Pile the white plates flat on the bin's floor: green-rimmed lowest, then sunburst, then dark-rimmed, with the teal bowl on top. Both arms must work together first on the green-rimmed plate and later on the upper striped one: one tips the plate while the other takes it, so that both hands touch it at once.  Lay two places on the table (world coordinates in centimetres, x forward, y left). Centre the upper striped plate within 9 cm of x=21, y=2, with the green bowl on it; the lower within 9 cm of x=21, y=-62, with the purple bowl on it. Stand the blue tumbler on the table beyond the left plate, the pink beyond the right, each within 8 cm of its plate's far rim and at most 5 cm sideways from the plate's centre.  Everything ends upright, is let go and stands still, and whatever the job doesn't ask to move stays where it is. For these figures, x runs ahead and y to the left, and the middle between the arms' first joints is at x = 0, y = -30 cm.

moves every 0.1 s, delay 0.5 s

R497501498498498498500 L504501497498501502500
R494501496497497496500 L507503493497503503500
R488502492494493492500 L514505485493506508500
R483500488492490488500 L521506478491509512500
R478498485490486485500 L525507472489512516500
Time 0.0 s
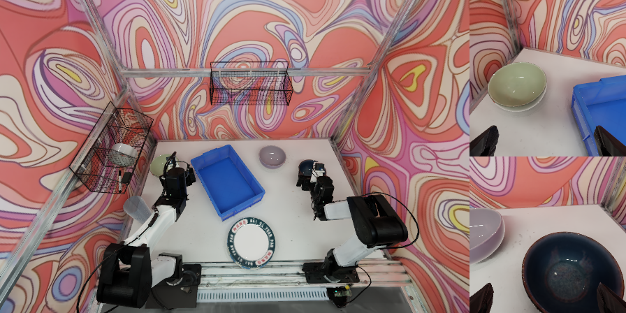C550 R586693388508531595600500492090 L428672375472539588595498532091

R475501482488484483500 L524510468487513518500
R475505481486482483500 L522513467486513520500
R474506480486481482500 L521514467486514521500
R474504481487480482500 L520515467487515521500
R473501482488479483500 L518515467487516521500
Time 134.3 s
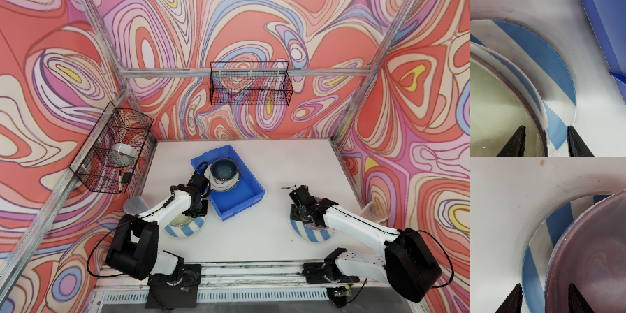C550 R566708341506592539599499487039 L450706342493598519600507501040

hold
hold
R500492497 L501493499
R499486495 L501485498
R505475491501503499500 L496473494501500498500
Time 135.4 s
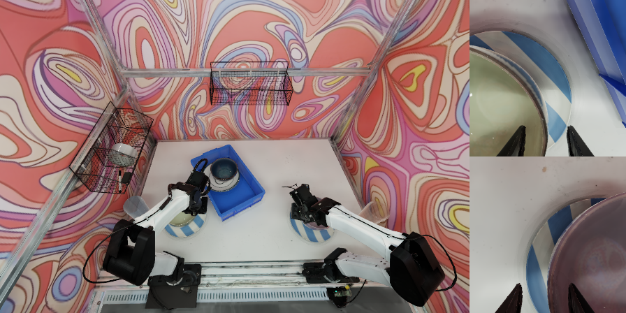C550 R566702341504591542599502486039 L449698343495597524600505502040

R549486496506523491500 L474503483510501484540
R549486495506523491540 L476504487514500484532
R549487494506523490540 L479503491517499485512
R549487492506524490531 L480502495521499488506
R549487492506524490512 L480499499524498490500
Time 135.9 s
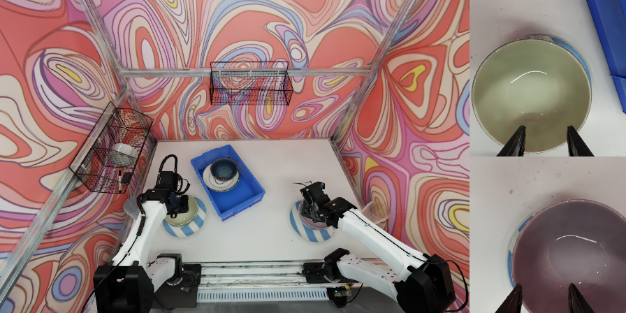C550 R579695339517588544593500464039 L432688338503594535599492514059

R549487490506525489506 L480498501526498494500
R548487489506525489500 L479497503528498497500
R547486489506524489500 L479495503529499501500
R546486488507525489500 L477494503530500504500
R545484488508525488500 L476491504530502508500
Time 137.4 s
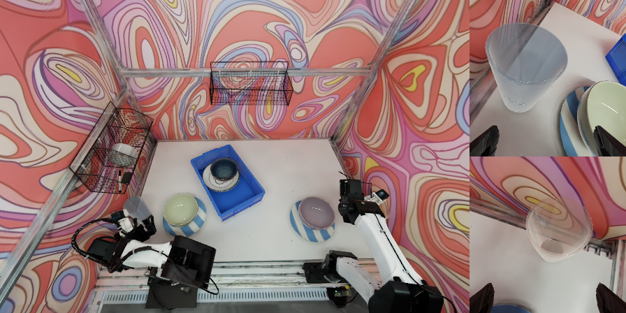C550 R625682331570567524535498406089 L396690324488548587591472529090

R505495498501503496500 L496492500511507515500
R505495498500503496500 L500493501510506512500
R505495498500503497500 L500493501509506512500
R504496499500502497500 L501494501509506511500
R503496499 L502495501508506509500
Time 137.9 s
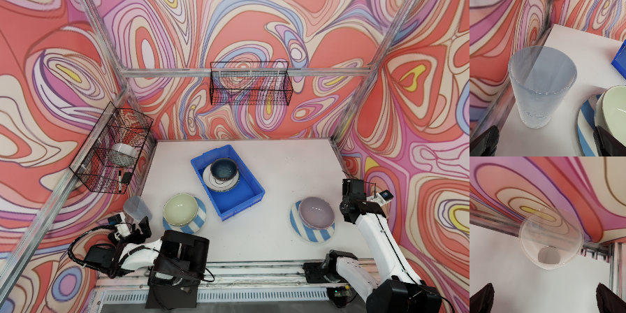C550 R627681330573565523531499405089 L390688323482537591596486525090

R502497500 L504496501507505506500
R501498500 L506496502506505505500
L507497502506504503500
L507498501506504502500
L508498501506504502500
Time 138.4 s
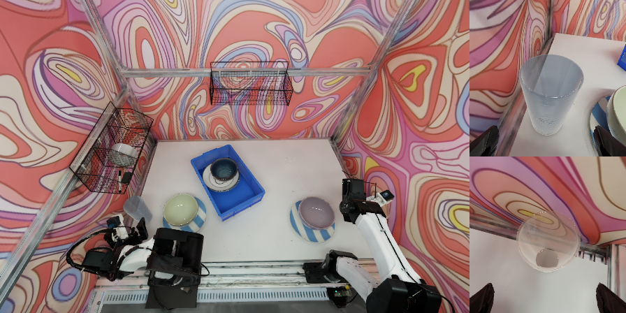C550 R628680330575563521529499404089 L387687322480530593597496523090

L507497501505504501500
L505497502504503501500
L503498502502502501500
L502499501
hold
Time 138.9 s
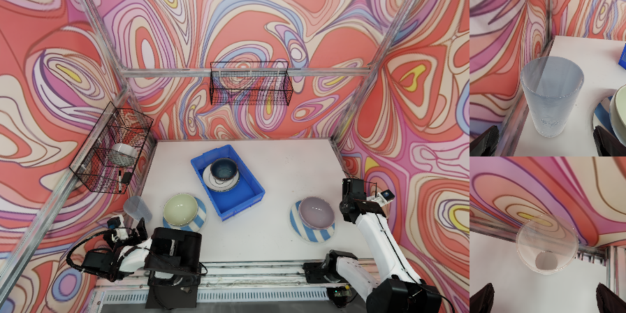C550 R628680330575562521528499404089 L388687322480528594598498521090

hold
hold
R502502501 L499502502
R504504502 L499502504
R510509503 L497504511
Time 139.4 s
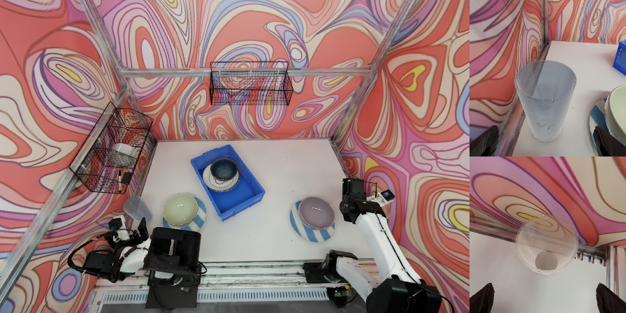C550 R628680330576562521528499404089 L389686323482524595598499518090

R514515505 L495506516
R517523507498498501500 L491507522
R517528510497496502500 L484506524498495500500
R516528513498494502500 L481504525499494501500
R515524514499494502500 L478501522499492503500
R511521513500493502500 L478498518500492504500
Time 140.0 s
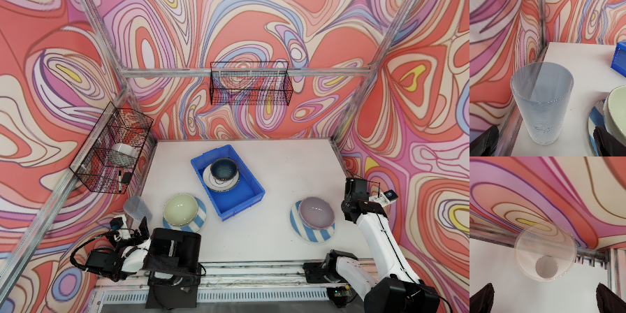C550 R632679330577560520524501403089 L391687326486523596599499515090

R508519511499494502500 L480497515500492504500
R505517510499494502500 L483497513500492504500
R503516509499494502500 L485498511500493503500
R502516507499495502500 L486498510500493503500
R502516505499495502500 L486499509500494503500
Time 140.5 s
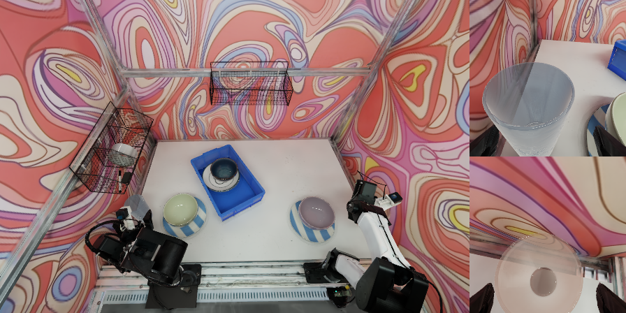C550 R640686331578560517522499403089 L390691335489525596599496512090

R500514505499495503500 L488498507500494503500
R499514504499495503500 L488498507500494503500
R499515505499495503500 L488497508500494503500
R498515504499496503500 L488498506500494502500
R497514503498496503500 L489497503500495502500
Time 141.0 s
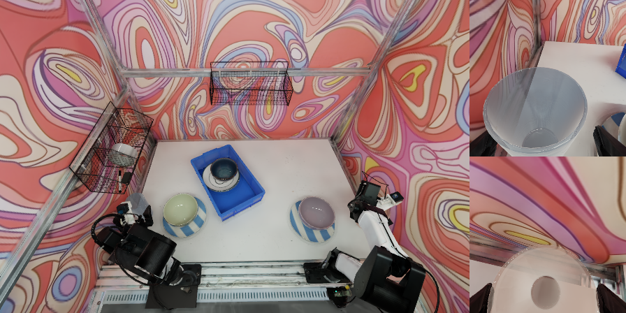C550 R644688333578560519524499403089 L388691340487525596599497514090

R495512503499496503460 L489496502500495502460
R495512502499496502460 L489496501500495503460
R495512502499496503471 L489496501500495502474
R495512502498496503472 L489496501500495502474
R495512501498497503472 L490496502500496503474
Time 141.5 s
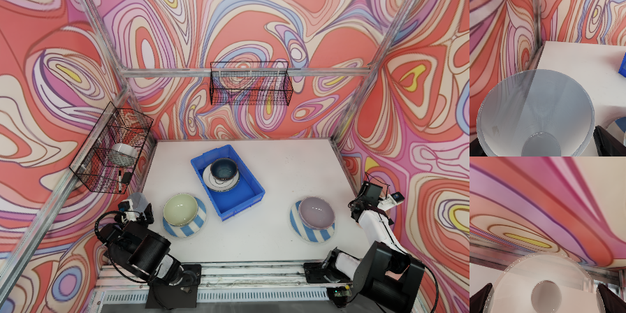C550 R645689334578560519524500403089 L387692342487525596599497515090

R495512500498497503490 L492496502500497503490
R495512499498498503490 L494496501500498502490
R495511498498498504490 L496497501
R494511498498499504490 L498497501
R494511498498499504490 L499497501
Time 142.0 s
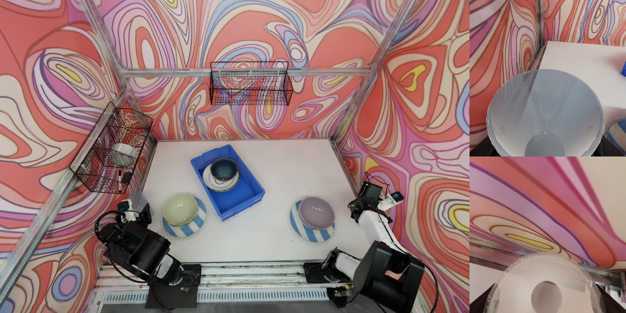C550 R645689335578559521526500403079 L386692342484525595598497517077

R494511498498499504490 L500497501
R495511497498499504490 L501498501
R495511497497499504490 L502499500
R495511497497499504490 L502500500
R494511497497499504490 L503500500
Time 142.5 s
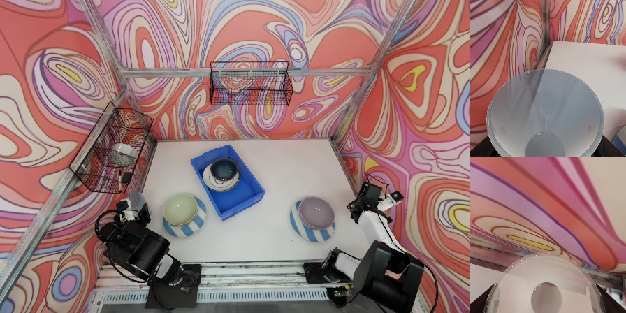C550 R646689335579558521526500404079 L384691342481526595598499520077

R494511497497499504490 L502500500
R494511497497499504490 L502500500
R495511497497499504490 L502500500
R495511497498499504490 L502500500
R495511497497499504490
R494511497497499504490
R494511497497499504490
R494511497497499504490
R493508500498498504490 L504497501501502502490
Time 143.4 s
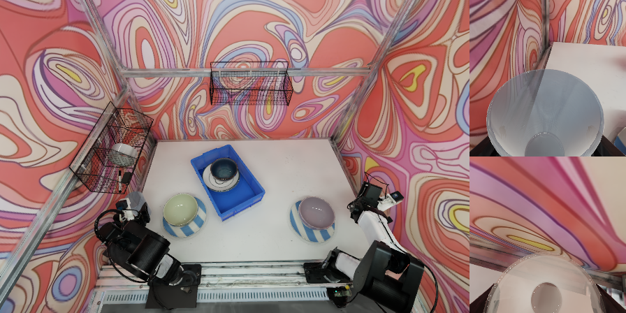C550 R646689335579558522526500404079 L384691342482525595598499519077

R491504504499497503490 L508494503502503505490
R487495512501495502490 L517487507505507509490
R482486521502492500490 L526481511506511513490
R477479528504490499490 L533479516507514514490
R476471531506490498490 L535478520507515515490
R476467532507491497490 L533482525506514511490
R477463533508492496490 L530486527505511508490
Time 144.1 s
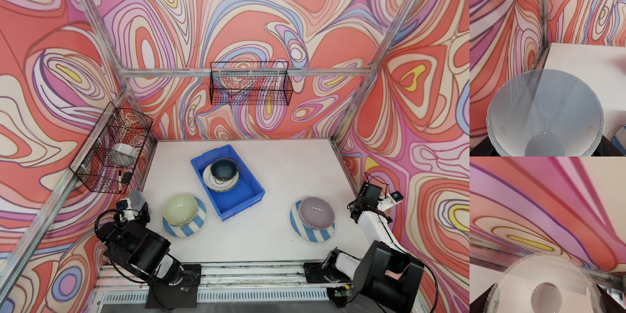C550 R645689336578558522528500404079 L386690343484523596599501516077

R477464534508493496490 L525487530503508505490
R476467532507494496490 L518488533502504503490
R475471530506495496490 L515489535501502501490
R475472529505495495490 L515492535500501499490
R476472528506496495490 L517495532498501498490
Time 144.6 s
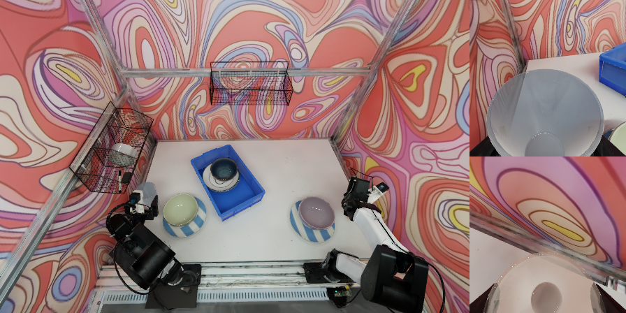C550 R633687347571560537546501411079 L401683352504515599599512494077

R476472528506496495490 L519497531497502497490
R475473528507497495490 L521500529495503495490
R474473529507497495490 L523506527492505492490
R473475528507497495490 L521509523491504492490
R472475527507497495490 L519511520491504492490
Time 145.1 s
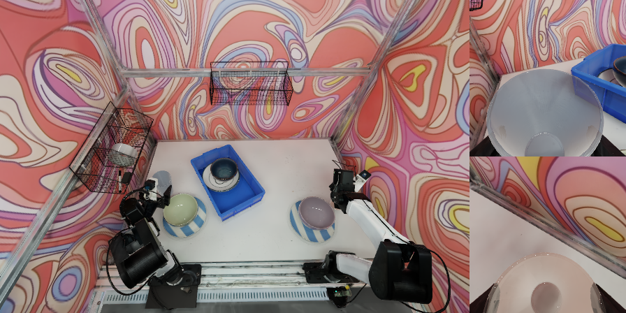C550 R619685359563561548560501420079 L413680365518515597597512480077

R471476525507497495490 L511515515493501494490
R470477525506497495490 L504519511495499496490
R470479523506497495490 L498523507497497498490
R470480521506497495490 L496521505500497500490
R475483517506499495490 L496517504502497501490
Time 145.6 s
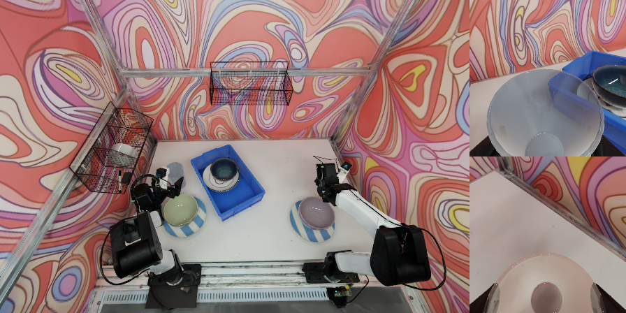C550 R604685369556562556571500429079 L425680375532520593594503467077

R480484515506500496490 L496515501502497502490
R491488512507503496490 L497511500501497502490
R498492510508504496490 L497507500501497502490
R502495509508505496490 L497504500501497502490
R503502508507504497490 L497505500501497501490
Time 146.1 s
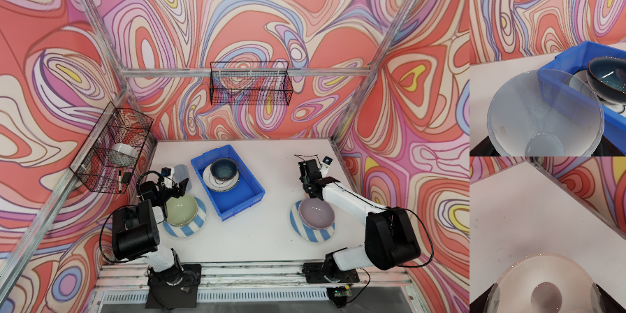C550 R589687376549563561580497439079 L427689377535525590594495465077

R503506504505504497490 L497505499501497501514
R502510501502503497490 L497505499501497501514
R502511498499502498490 L497503499500497501513
R502512496497501498490 L497504498499497501500
R501512494496501498490 L496501493498497501500
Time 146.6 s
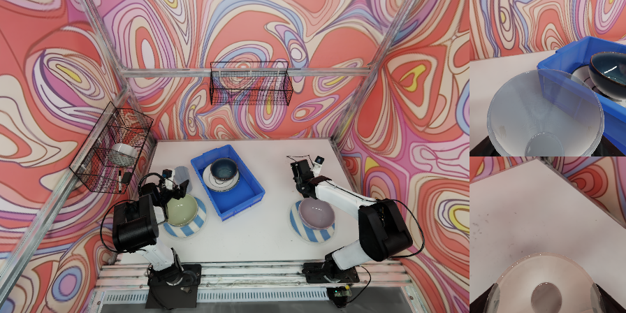C550 R586689378549560563580497440079 L427691377535525590594495465077

R501512494495500498490 L495494490
R501512494495500498514 L492487482
R501512494495500498512 L489483476
R500510493495500498510 L488488470
R500499496 L492494467496501499500
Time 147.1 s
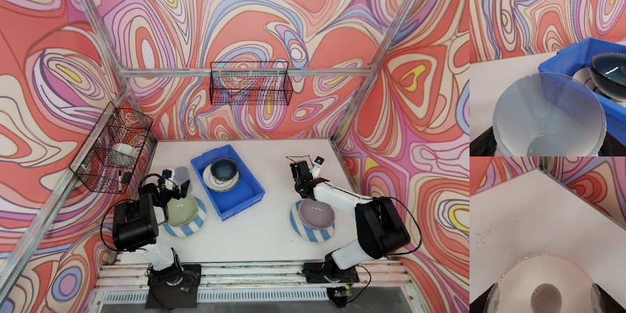C550 R586689380551556565579500438079 L427691377534524591594496466090

R497484497 L496495470495502499500
R494476495503502500500 L500492474495503498500
R490466491504502500500 L503486482495504498500
R488456489506502500500 L504483488495503498500
R487450486507503500500 L503484494495503498500
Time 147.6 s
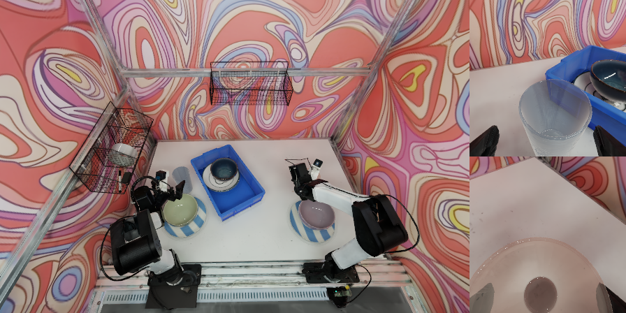C550 R586694378551560562579495439089 L422682370530521593595499470090

R489451483506504499500 L502486496496502499500
R494453484505505498500 L501495497496501499500
R499455486505505497500 L500500497497501499500
R504459489506505497500 L500500498
R507461493506505497500 L499498499
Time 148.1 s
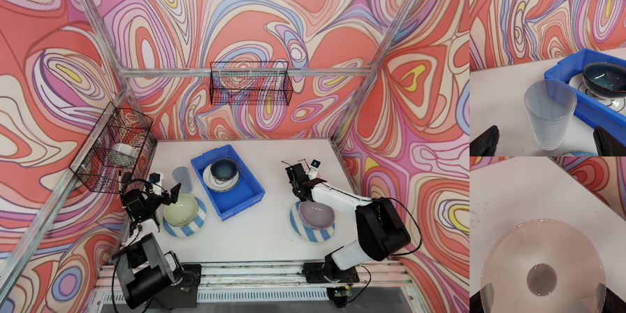C550 R580689373548563561581495442089 L422674364531522592595499468090

R507463496506505497500 L499497499
R507463499506504497500 L499497499
R506464499507503497500 L499496499
R506466499507503497500 L500496500
R506469499507503497500 L500497500
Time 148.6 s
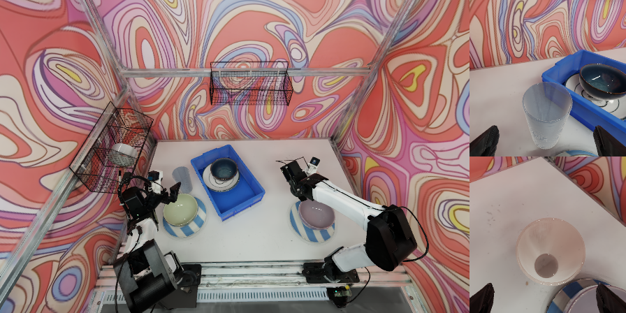C550 R577680369548563560581495441089 L422674363532525592595496468090

R505467501508503497500
R505467501508503497500
R505466501508503498500
R506469501508503498500
R506472500508503498500
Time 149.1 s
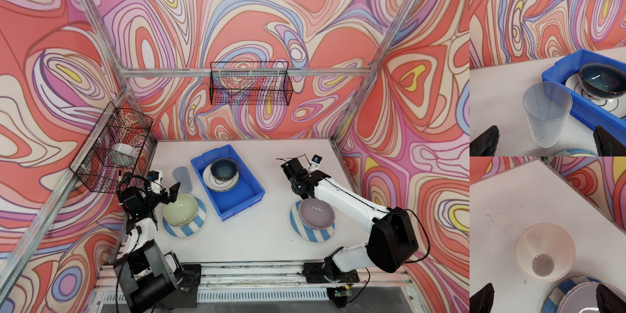C550 R577676368549564559580494440089 L422673363532525591594496467090

R506474500508503498500
R506474501508503498500
R506474501508503498500
R505474501508503498500
R505477501507502498500
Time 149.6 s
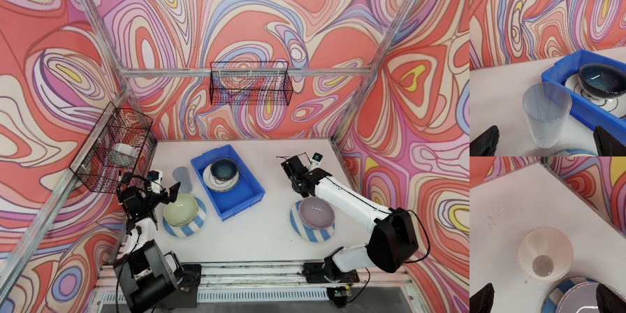C550 R577674368549564559580493440089 L422673363533525591594496467090

R503485501505502498500
R502494500
hold
hold
R499502501
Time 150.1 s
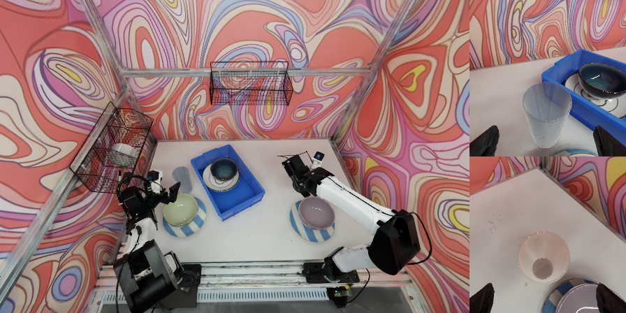C550 R578669368551560562579496439089 L422673363533525591594496467090

R499502501
R499502501
R499502501
R499502501
R499502501
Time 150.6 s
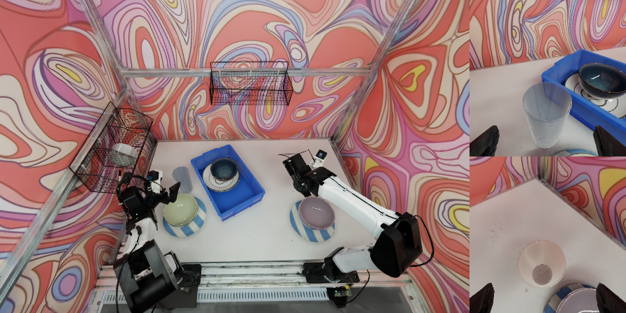C550 R578667368552558563578496438089 L422673363533525591594496467090

R499502501
R499502500
R500502500
hold
hold
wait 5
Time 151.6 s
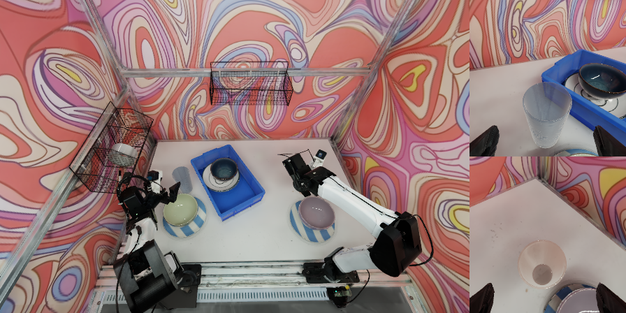C550 R578667368553558562578496438089 L422673363533525591594496467090

hold
hold
hold
hold
hold
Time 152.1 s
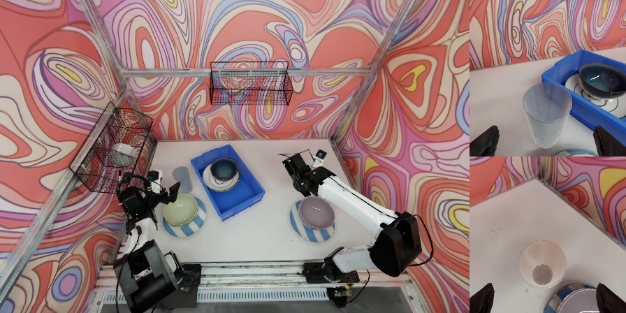C550 R578667368552558562578496438089 L422673363533525591594496467090

done
